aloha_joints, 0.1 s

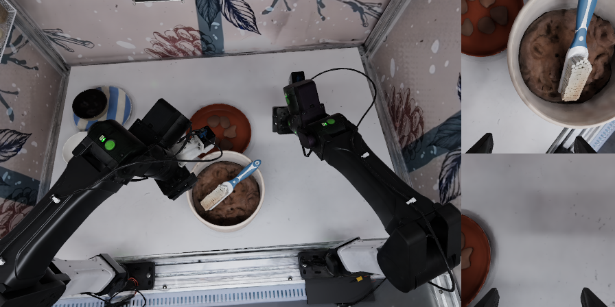R joints 20 88 68 -33 14 15, 392 -201 169, 63 -1 -78, 1 -100 1, 67. L joints -42 89 97 -83 6 14, 216 83 244, 11 -23 -97, -85 -53 3, 68. Camera 27 -23 840, 36 -1 -93, -6 -100 -1
[-0.738, 1.552, 1.688, -1.452, 0.097, 0.249, 0.74, 0.350, 1.531, 1.181, -0.570, 0.242, 0.259, 0.73]

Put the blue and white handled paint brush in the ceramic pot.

[-0.467, 1.291, 1.451, -1.337, 0.218, 0.543, 0.75, 0.350, 1.531, 1.181, -0.570, 0.242, 0.259, 0.74]
